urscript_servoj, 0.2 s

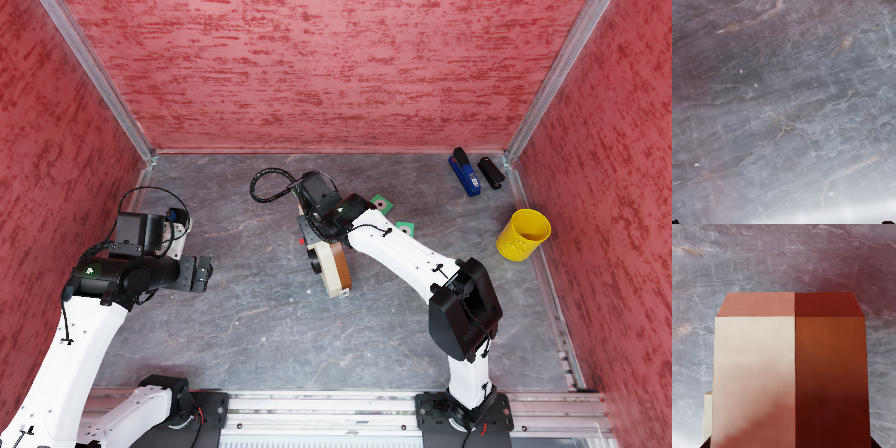R joints 43 111 97 -45 10 18, 379 8 165, 49 20 -85, 38 -93 -1, 56. L joints -6 60 63 -63 2 2, 246 272 214, 48 -7 -88, -15 -99 0, 89. Camera -83 -38 924, 52 1 -85, 1 -100 -1
servoj([0.7499, 1.9392, 1.7013, -0.7930, 0.1680, 0.3227]) # right
rq_move(106) # right
servoj([-0.1059, 1.0492, 1.0946, -1.1036, 0.0296, 0.0320]) # left
rq_move(16) # left

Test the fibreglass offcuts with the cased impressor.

servoj([0.7512, 1.9260, 1.6987, -0.7847, 0.1698, 0.3228]) # right
rq_move(216) # right
servoj([-0.1061, 1.0513, 1.0994, -1.1080, 0.0272, 0.0273]) # left
